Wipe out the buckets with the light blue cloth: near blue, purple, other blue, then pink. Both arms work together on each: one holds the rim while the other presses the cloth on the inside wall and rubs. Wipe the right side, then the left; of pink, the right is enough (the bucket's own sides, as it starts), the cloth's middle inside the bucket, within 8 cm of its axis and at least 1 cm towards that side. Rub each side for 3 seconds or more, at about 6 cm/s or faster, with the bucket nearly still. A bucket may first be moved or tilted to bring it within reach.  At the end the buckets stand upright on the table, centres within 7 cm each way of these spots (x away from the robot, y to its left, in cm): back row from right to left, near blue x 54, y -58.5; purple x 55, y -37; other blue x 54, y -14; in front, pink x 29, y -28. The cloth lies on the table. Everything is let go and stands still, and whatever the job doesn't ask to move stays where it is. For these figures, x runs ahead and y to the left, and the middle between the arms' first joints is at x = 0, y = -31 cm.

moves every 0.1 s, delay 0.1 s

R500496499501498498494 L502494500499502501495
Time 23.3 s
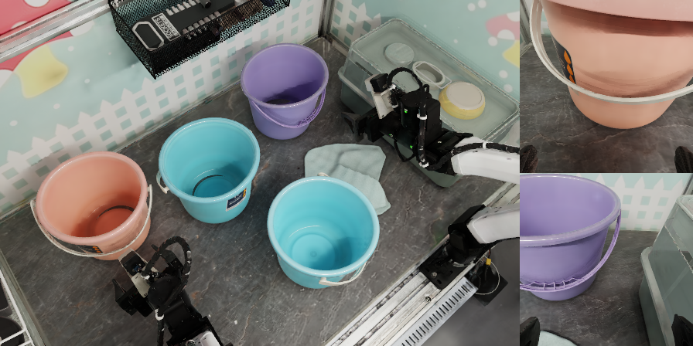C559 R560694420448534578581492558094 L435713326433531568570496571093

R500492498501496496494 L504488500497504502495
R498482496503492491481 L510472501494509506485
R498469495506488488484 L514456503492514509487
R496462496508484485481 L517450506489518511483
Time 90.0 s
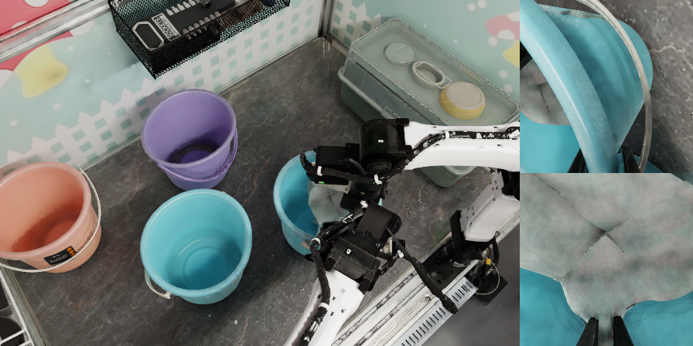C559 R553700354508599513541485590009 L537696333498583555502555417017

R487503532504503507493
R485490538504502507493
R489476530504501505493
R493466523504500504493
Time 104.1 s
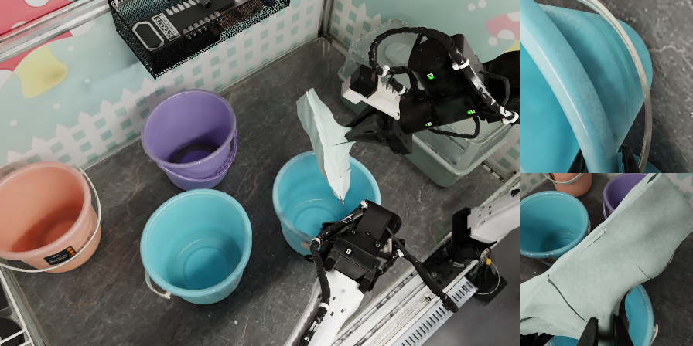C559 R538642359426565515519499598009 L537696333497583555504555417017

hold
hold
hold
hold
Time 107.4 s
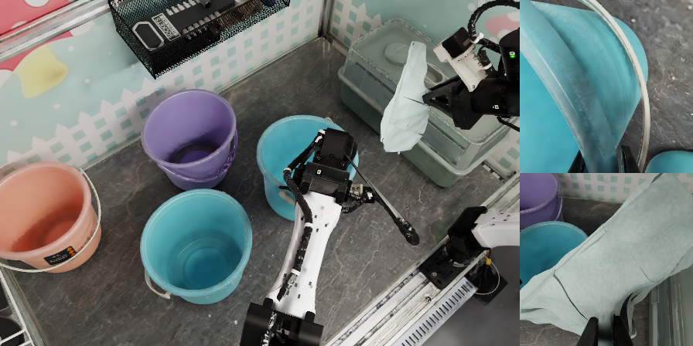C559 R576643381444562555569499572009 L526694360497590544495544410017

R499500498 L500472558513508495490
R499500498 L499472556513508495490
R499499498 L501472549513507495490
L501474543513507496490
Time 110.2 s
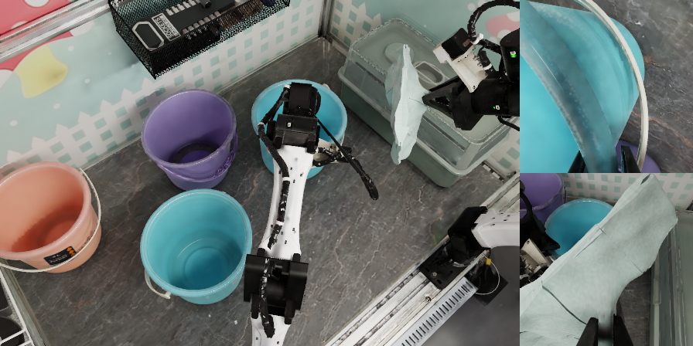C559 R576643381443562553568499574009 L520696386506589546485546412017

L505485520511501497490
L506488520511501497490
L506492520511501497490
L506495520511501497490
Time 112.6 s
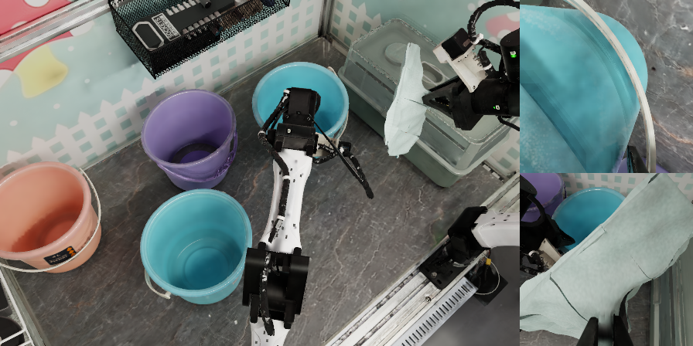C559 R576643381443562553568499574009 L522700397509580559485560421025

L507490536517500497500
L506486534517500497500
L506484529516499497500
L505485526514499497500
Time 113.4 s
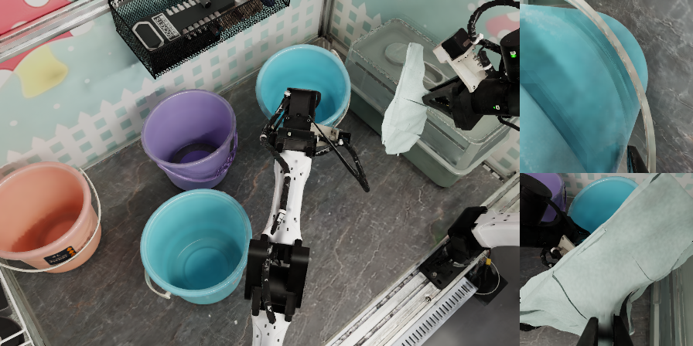C559 R576643381443562553568499574009 L524701409511569571487572432025

L504486518510499498500
L503485518510499498500
L503485515509499498517
L502481513509499498517
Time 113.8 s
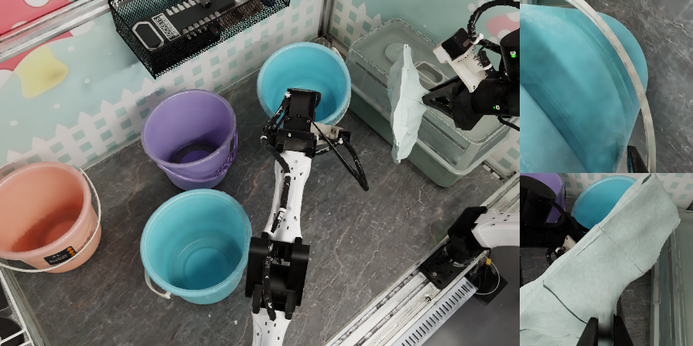C559 R576643381443562553568499574009 L525703411512567573487574434029

L502480510508499498509
L501487505505499499500
L500492503503499499500
L500494502
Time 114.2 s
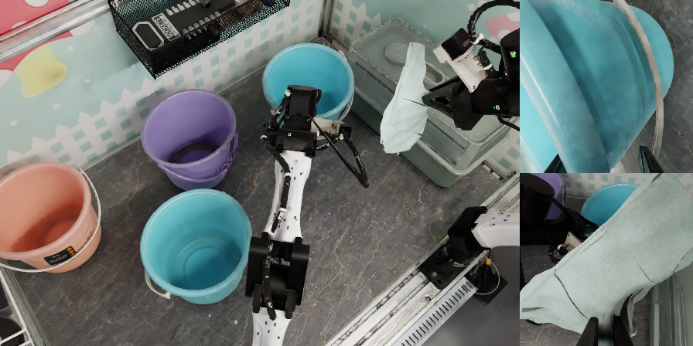C559 R576643381443562553568499574009 L525699414513562577488578439042

L500496500
L500497499
L500498499
L499498499
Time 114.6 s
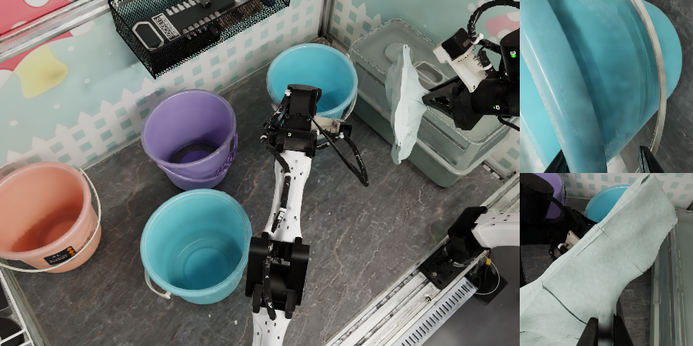C559 R576643381443562553568499574009 L525698415513561578489579440042

L498499499
L499499498
L499499498
L499499498
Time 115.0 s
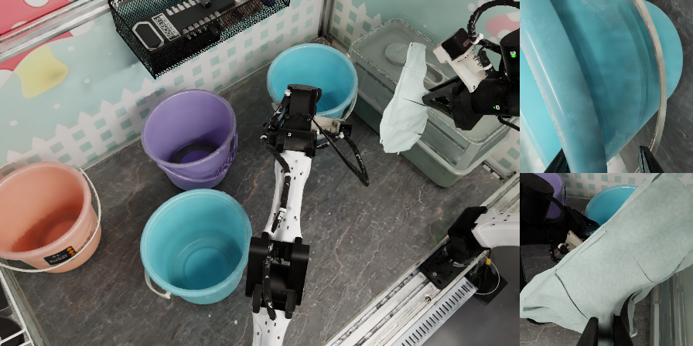C559 R576643381443562553568499574009 L525698415513561578489580440042

L498498499
L499497499
L499496499
L499496499
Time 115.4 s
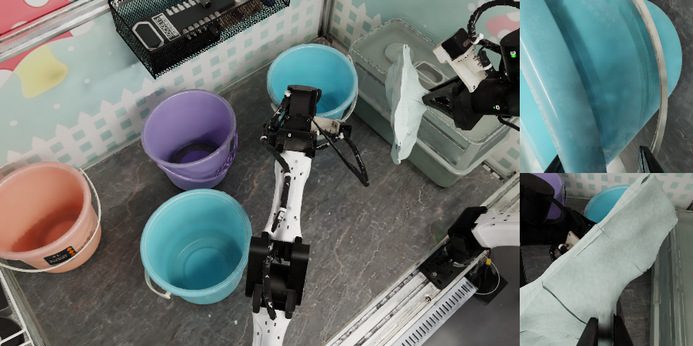C559 R576643381443562553568499574009 L525699415513561578489579440042

L499497499
L500497499
L500497500
hold
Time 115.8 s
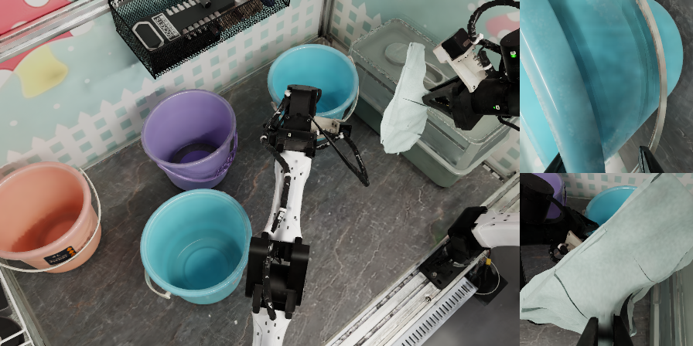C559 R576643381443562553568499574009 L525699415512561578489579440042

hold
hold
hold
hold
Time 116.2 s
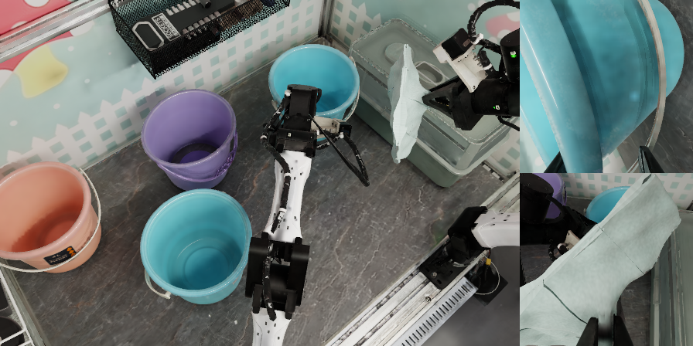C559 R576643381443562553568499574009 L525698414512561578489579440042

hold
hold
hold
hold
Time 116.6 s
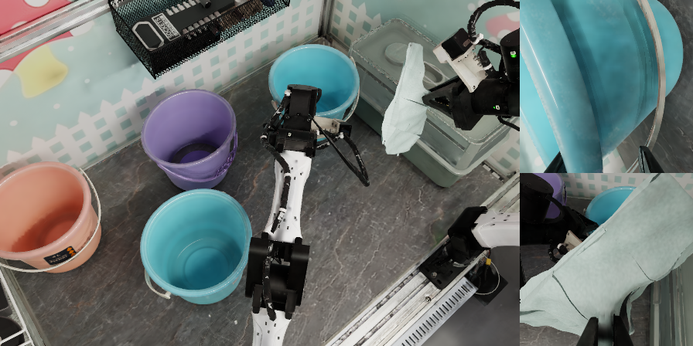C559 R576643381443562553568499574009 L525698414512561578489579440042

hold
hold
hold
hold
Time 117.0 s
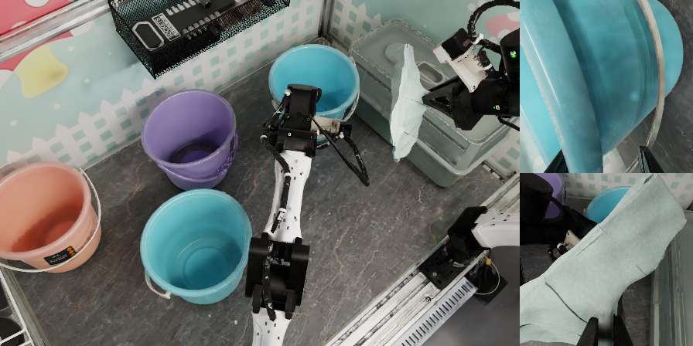C559 R576643381443562553568499574009 L525698414512561578489579440042

hold
hold
L499497497
L499494494
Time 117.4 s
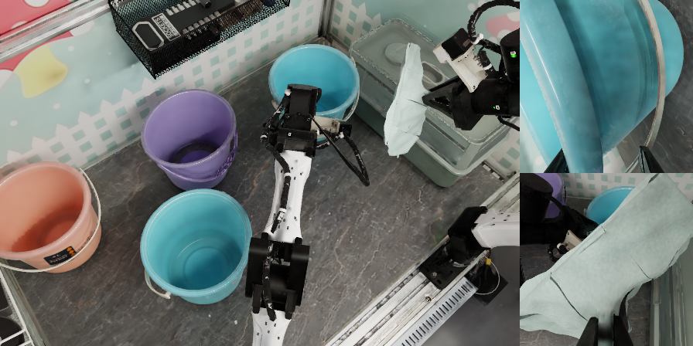C559 R576643381443562553568499574009 L525698414512561578489579440042

L497484484500500500505
L496473475500500500505
L488462468500497499500
L481455465499494499500
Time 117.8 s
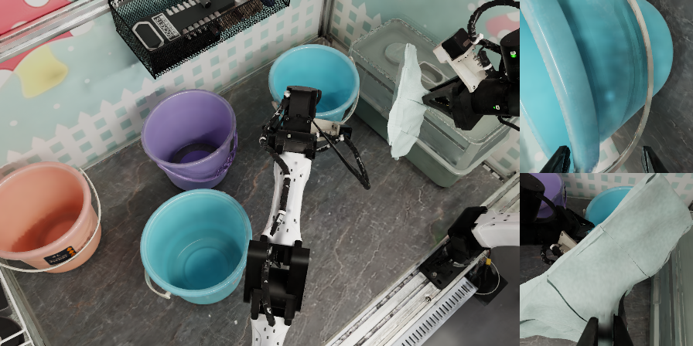C559 R576643381443562553568499574009 L524697411512563577489578438046

L472468466495489499500
L463485468492485499500
L460504472489484499500
L458514471486483499500
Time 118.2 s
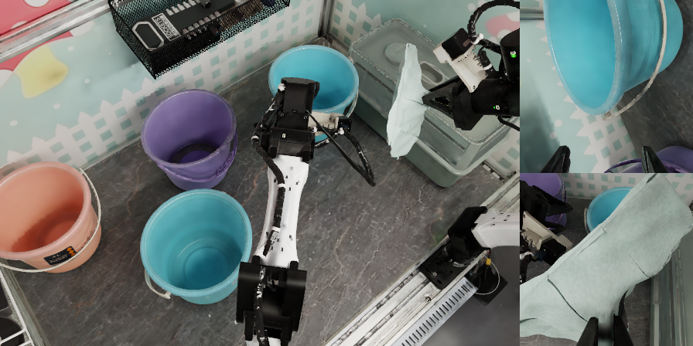C559 R576643381443562554568499574009 L517679401506561579495579439046

L459513470486482498500
L462508470488483498500
L461504468489483498505
L460503467489482498505
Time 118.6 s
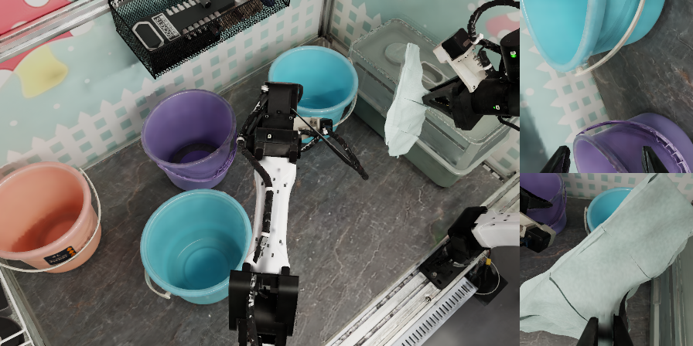C559 R576643381443562554568499574009 L507681395496568573505573432046

L463506468489483498500
L462509468488483498500
L461510467488482498500
L463508468489483498500
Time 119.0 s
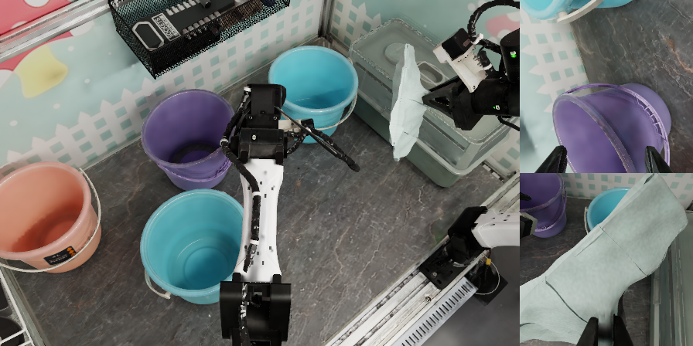C559 R576643381443562554568499574009 L495680386485575565520566428051

L466505470491485499506
L472502474493487499506
L477501478494489499500
L482502480494491499500
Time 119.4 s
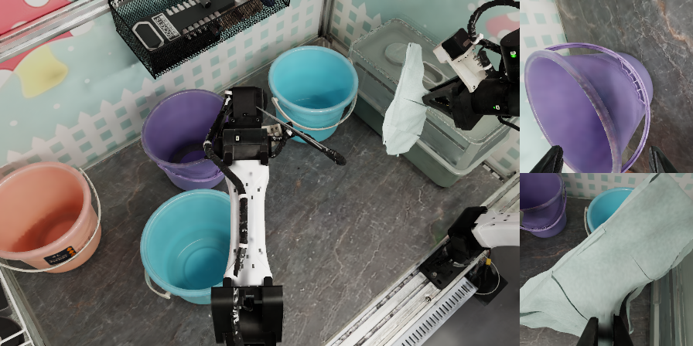C559 R576643381443562554568499574009 L486682380478580556530561426056

L484503483495492499500
L486501486496493499500
L490500489497495499500
L491499490498495500500
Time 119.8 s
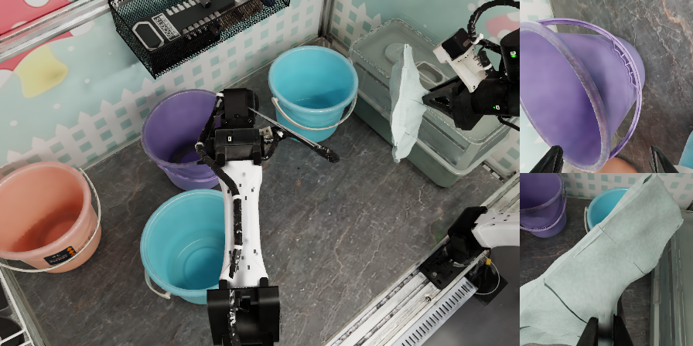C559 R576643381443562554568499574009 L481683376475582551536557426056

L491500491498496500500
L490500490497495500500
L489501489497495500500
L490500490497496500500
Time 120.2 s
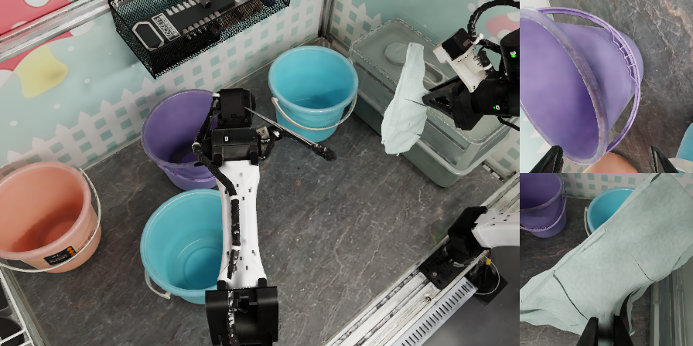C559 R576643381443562554568499574009 L479683375474583549538556426056

L493502492498497500500
L496501493498498500500
L497501494
L497501494
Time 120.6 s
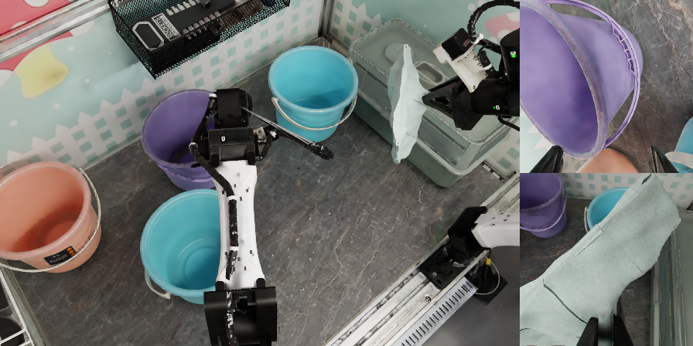C559 R576643381443562554568499574009 L478683374472583548540555427056

L497501494
L497500495
L498500496
L499501497
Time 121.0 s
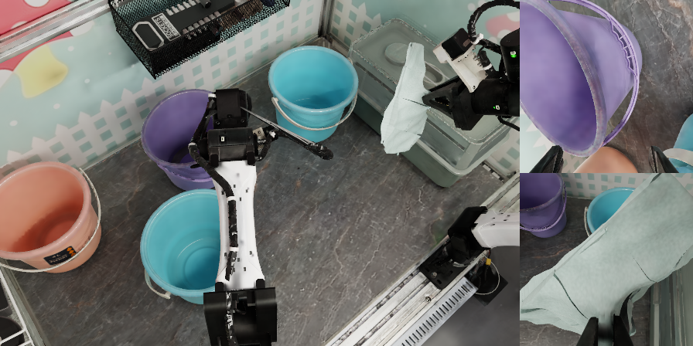C559 R576643381443562554568499574009 L477683373472584547541555427056

L500501498
hold
hold
L500502500
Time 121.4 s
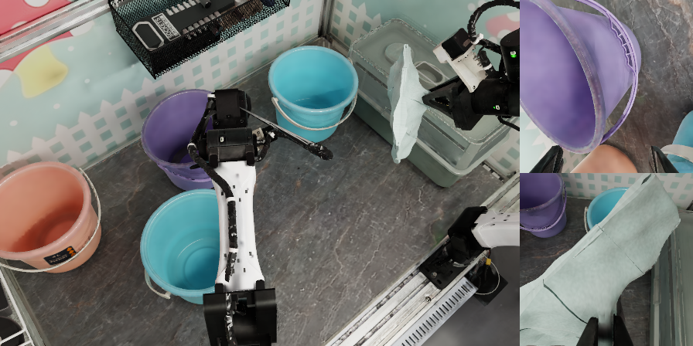C559 R576643381443562554568499574009 L477682372472584547541554427056

L500503501
L500502501
hold
hold
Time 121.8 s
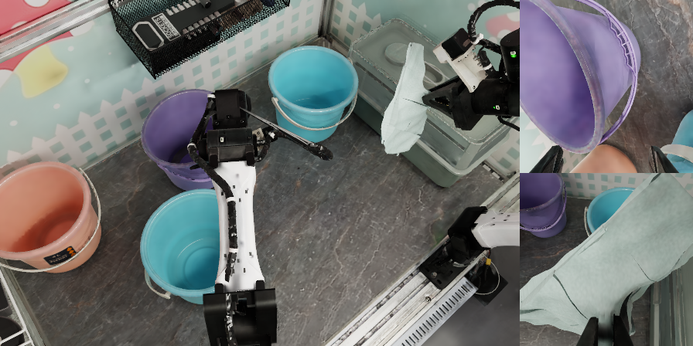C559 R576643381443562554568499574009 L477682372472584546541554427056

hold
hold
hold
hold
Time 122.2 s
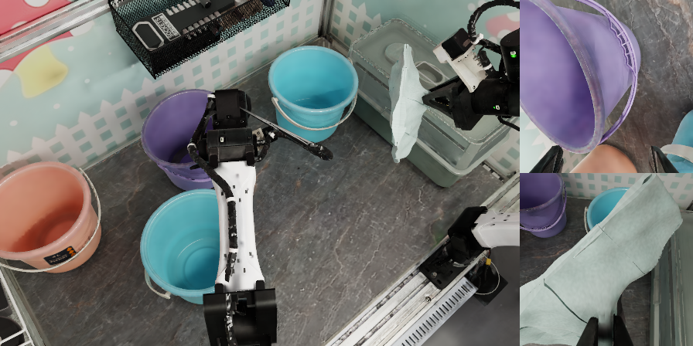C559 R576643381443562554568499574009 L477682372472584546541554427056

hold
hold
hold
hold
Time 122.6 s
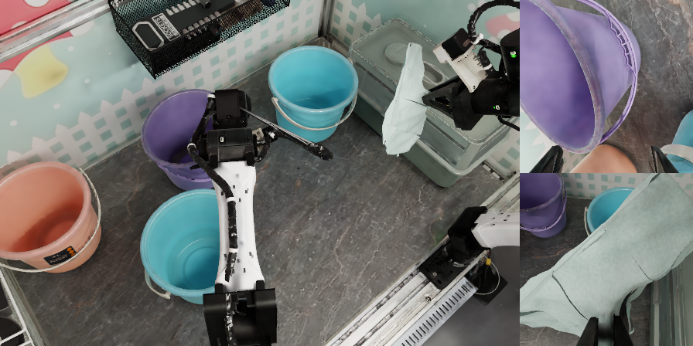C559 R576643381443562554568499574009 L477682372472584546541554427056

hold
hold
hold
hold
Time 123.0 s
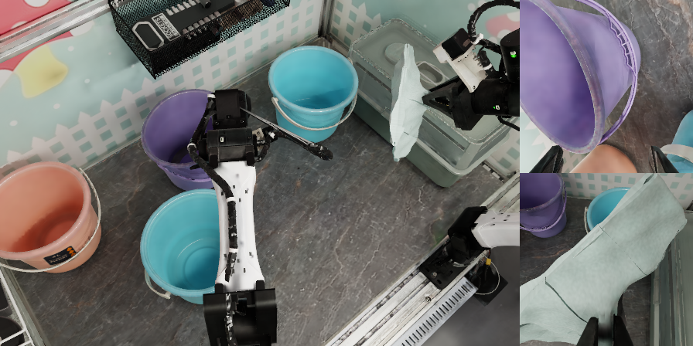C559 R576643381443562554568499574009 L477682372472584546541554427056

hold
hold
hold
hold
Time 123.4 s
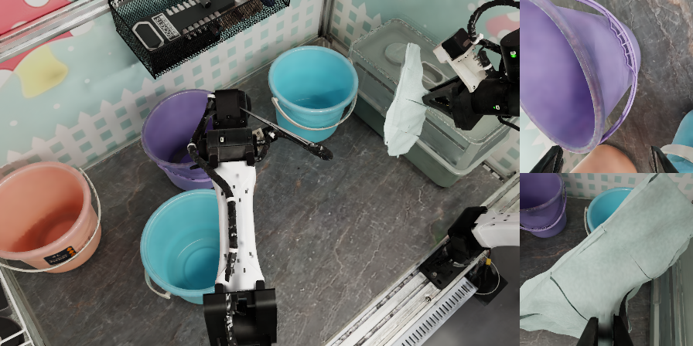C559 R576643381443562554568499574009 L477682372472584546541554427056

hold
hold
hold
hold
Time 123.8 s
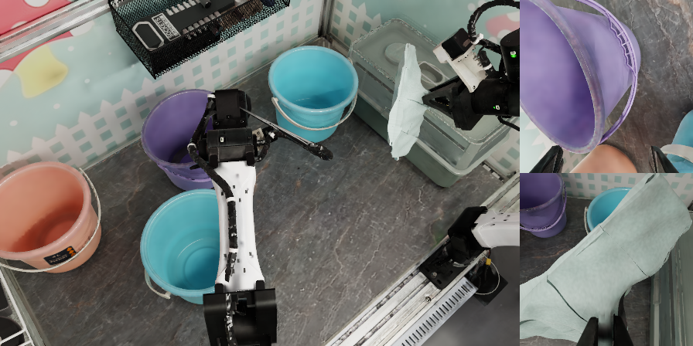C559 R576643381443562554568499574009 L477682372472584546541554427056

hold
hold
hold
hold
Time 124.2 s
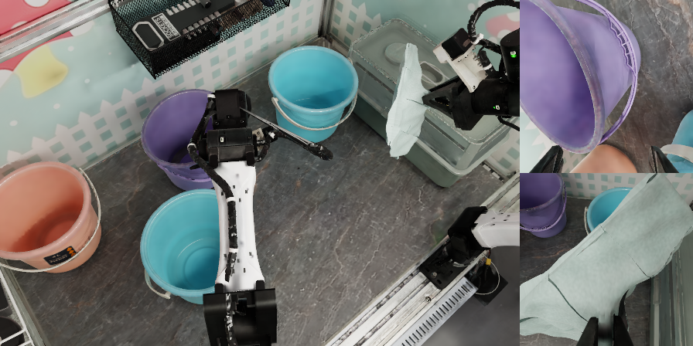C559 R576643381443562554568499574009 L477682372472584546541554427056

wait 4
L499503502
L498506505
L495514511500499500495
L492522516500499500495
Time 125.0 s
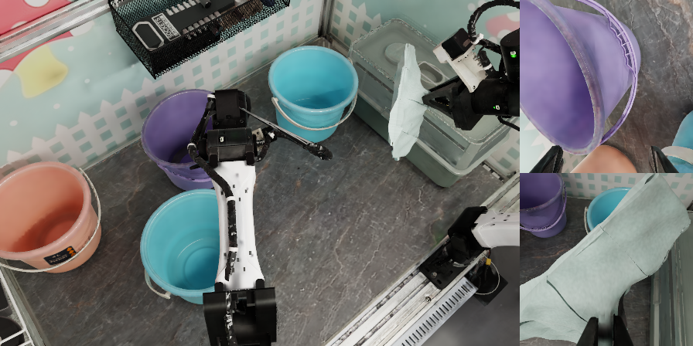C559 R576643381443562554568499574009 L477683373472584546541554427055

L493518514
L494516514501500500494
L495514512502500500494
L495514513
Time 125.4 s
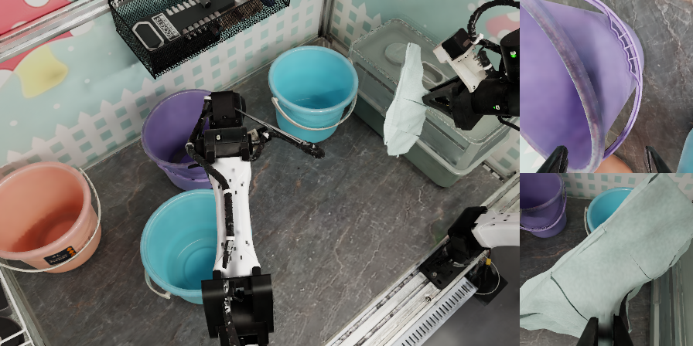C559 R576643381443562554568499574009 L474689376471584545542553427048

L496514509
L497515507500501500494
L498514506499501500494
L499513506
